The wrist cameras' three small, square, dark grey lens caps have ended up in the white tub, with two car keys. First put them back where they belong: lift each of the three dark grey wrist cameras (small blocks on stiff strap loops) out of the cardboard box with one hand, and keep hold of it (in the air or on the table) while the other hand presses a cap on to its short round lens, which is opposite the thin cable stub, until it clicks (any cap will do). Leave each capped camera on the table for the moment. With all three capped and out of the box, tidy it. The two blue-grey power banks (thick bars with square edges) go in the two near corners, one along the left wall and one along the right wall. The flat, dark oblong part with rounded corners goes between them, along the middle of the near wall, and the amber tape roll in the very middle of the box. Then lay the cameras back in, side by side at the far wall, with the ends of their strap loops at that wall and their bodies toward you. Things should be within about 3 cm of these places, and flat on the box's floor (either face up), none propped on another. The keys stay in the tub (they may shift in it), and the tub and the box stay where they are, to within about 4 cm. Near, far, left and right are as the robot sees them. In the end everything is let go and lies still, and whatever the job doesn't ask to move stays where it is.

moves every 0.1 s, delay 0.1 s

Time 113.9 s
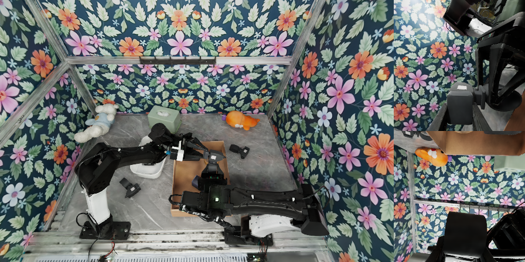C550 R516658338510524597401507509034 L509647344588491453482584449030

R498504498 L497502491503506500490
R498504498 L497502491503506500490
R498504498 L497502491503506500490
R498504498 L497503491503506500490
R498504498 L497502491503506500490
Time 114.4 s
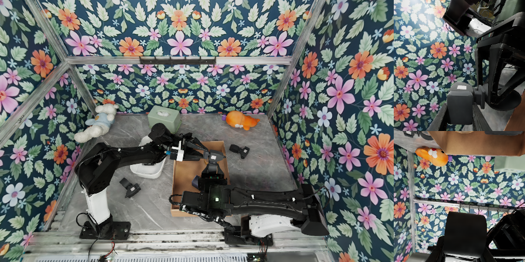C550 R516658338510524597401507509034 L509647344588491453482584450030

R498505498 L497502491503506500490
R498505498 L497503491503506501490
R498505498 L497503491503506501490
R498505498 L497503491503506501490
R497505498 L497503491502506501490
R497504498 L497502491502506501490
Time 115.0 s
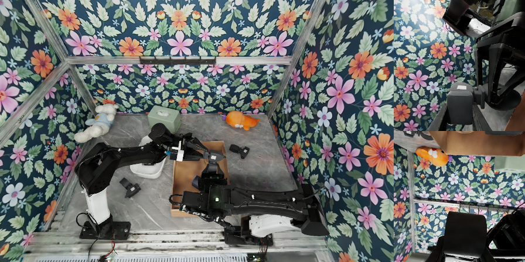C550 R516658338510524597401508509034 L509648344588491453482585450030

R497504498 L497502491502506501490
R497504498 L497502491502506501490
R497504498 L497502491502506501490
R486502497499497501490 L503508491498505503490
R474500496500494504490 L509514490494504505490
R464497494500492506490 L516520490490502508490
R456493493501490510490 L522527490487501510490
R447490491501488513490 L528535489483500513490
R437487489502486515490 L534541488480498515490
R439487489502486515490 L534541487481499515490
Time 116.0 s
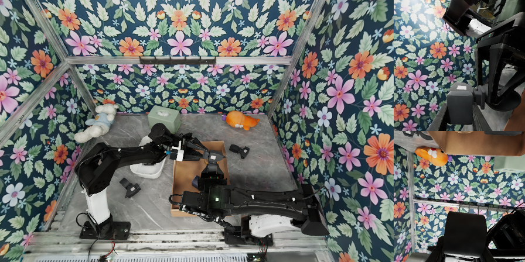C550 R516658338510524597401508508034 L509648344588491453481584449030

R439487489502487515490 L533541487482499514490
R441488489502487515490 L533541487482499514490
R500500500500500500490 L500500500500500500490
R500500500500500500490 L500500500
hold
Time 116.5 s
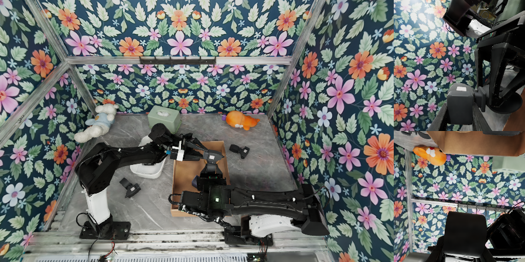C550 R515658338509523597401509507034 L509648344588491453480583448029

R496501499 L502501499
R496501499 L502501499
R496501499 L502501500499500500518
R496501499 L502501500500500500518
R498501498 L497500501500500500516
R500502498 L491499511499496500500
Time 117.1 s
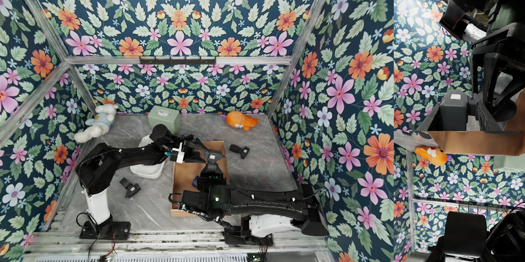C550 R515658338510523597401508508034 L510648341586492449478584450046

R505503497 L482498514498495501500
R511504496 L473497515498495501500
R521507498499506503490 L475502513492493505500
R530507500498514508490 L479507511488491508500
R534509502497520511490 L487512512484489512500
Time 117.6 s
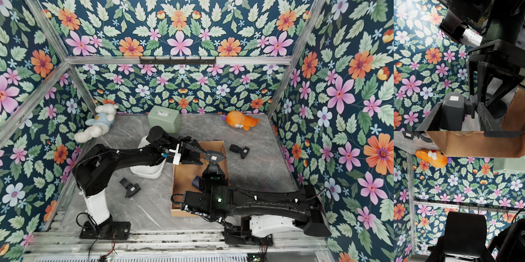C550 R518659338511525596401506510034 L506648338585492447476582449046

R537509502496523513490 L492514515481486513500
R539510501495523515490 L495514517481484514500
R540510500495524515490 L497517516480483514500
R539508499494524514490 L498518517481482515506
R537507499493523514490 L498519518481481516506
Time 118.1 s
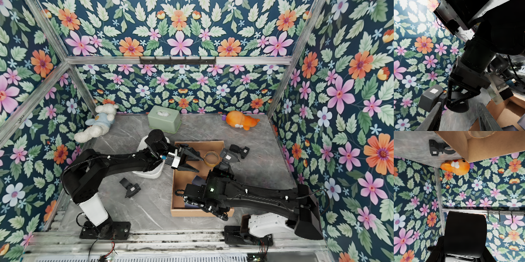C550 R530662341534531589408490538034 L504654333587497451465566433047

R536506498493523514490 L497519519482481518505
R536505497493522514490 L497520518483481518500
R536504497493522514490 L496522518484481520500
R535503496493522514490 L496526517485482521500
R533503496492521514490 L495527517486482522500
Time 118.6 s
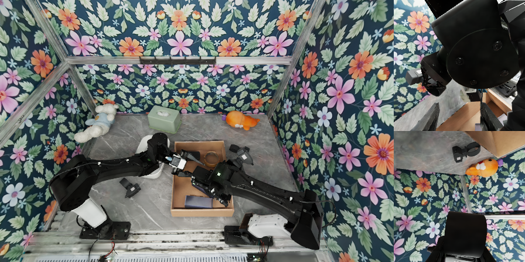C550 R542663343551542575426478563034 L505658331591504458461546420052

R531504497492521515490 L495527516487482522500
R529506497492520515490 L494526516489483522500
R525508497493519516490 L494524517491483522500
R519514497493518516490 L494522518493483523506
R515518497493518517490 L494519517494484523506
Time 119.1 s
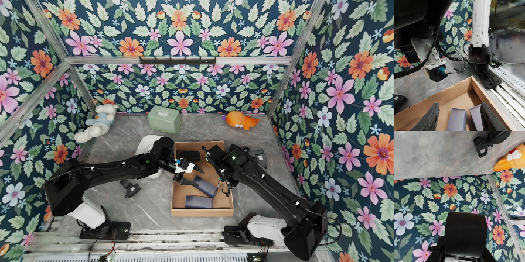C550 R557663344564555553456471585034 L505668327591522464460520411052

R511524498493519517490 L493519516495485523505
R507528498493519517490 L492520516496486524500
R504532498494520518490 L491521516497486524500
R502533498495521519490 L491523516498487525500
R501534498496522519490 L490527516498487526500
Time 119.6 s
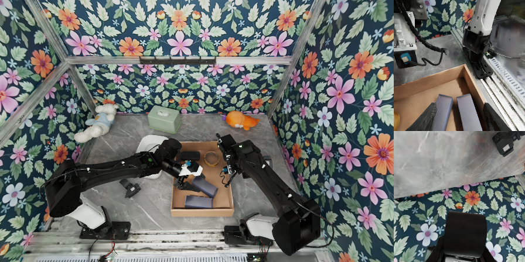C550 R566672345565571528489472595034 L506673324584543467463500407059

R500535497496522519490 L490530516498488528500
R499535497496523519490 L489532516498488528500
R499536496496523519490 L488531515499489528500
R499536496496523519490 L487530515500489528500
R499536496496524519490 L487529515500490529500
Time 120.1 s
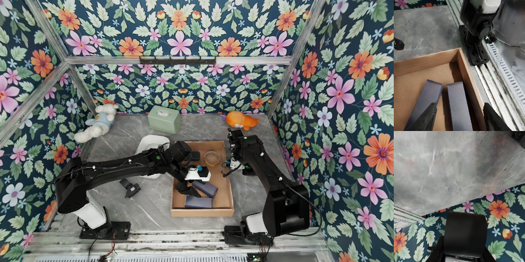C550 R570684346556583506523478595034 L506681320570564467468486406059

R498536496496524519490 L486528515501491529500
R497537496495524519490 L485528515502492529500
R496536496496523519490 L483528514503492529500
R496536496496524519490 L482528514503493529500
R495537496496524519490 L482528514503493529500
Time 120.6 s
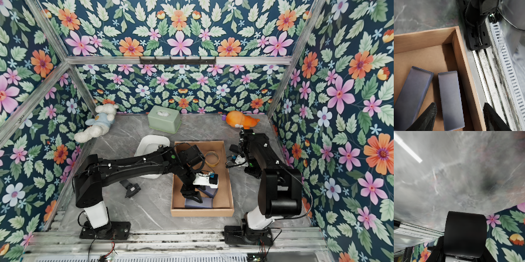C550 R574697346539591487554489584034 L507688317549581467474477406059

R494536496496523518490 L482527515503494528500
R491528496497517515490 L481522517503494523500
R489523496498513513490 L481519519504494519500
R487521495498510511490 L482516520504494516500
R487521493497510510490 L485515520504495514500
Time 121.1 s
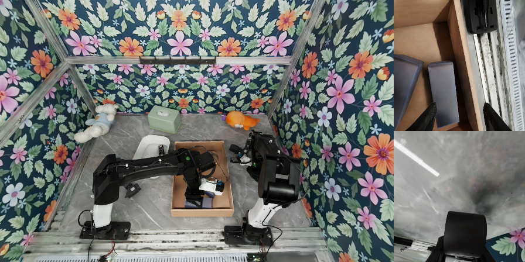C550 R577707347522595479572499569034 L506694315528590466480471406059

R488521491495509510490 L487515520504495512500
R488518491495508509490 L487514520504495511500
R489516491496507508490 L488512521504495510500
R488514490496506508490 L489511521504495509500
R489514489496506508490 L489511521504495509500
